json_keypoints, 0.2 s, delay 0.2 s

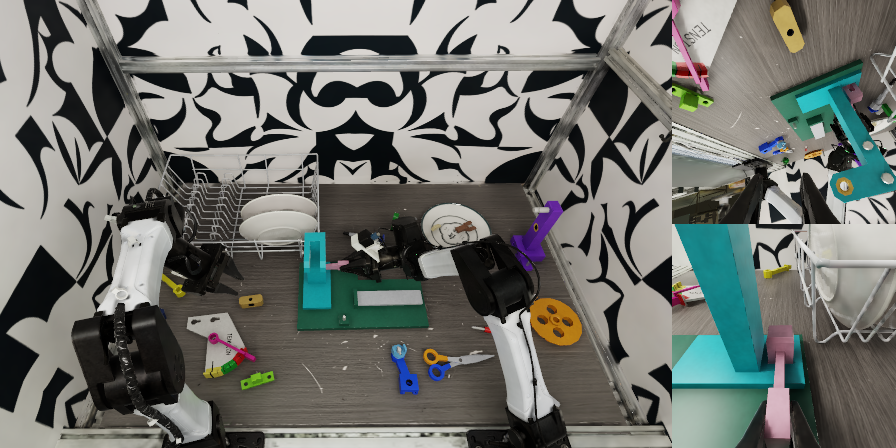R 418 35 40, -3 97 -25, 100 2 -2, 14. L 278 273 186, 4 -56 -83, 93 -28 24, 26. Camera -125 73 887, 63 -2 -78, -1 -100 1
{"right": {"points": [421.4, -81.3, 70.0, 401.4, 34.4, 40.2, 435.0, 35.2, 39.6]}, "left": {"points": [273.6, 339.9, 285.4, 299.6, 266.3, 191.5, 257.2, 279.3, 180.6]}}

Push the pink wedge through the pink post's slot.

{"right": {"points": [419.5, -74.8, 69.0, 407.7, 41.2, 38.9, 427.7, 41.4, 38.8]}, "left": {"points": [273.4, 339.9, 285.5, 299.6, 266.2, 191.6, 256.9, 279.2, 180.7]}}
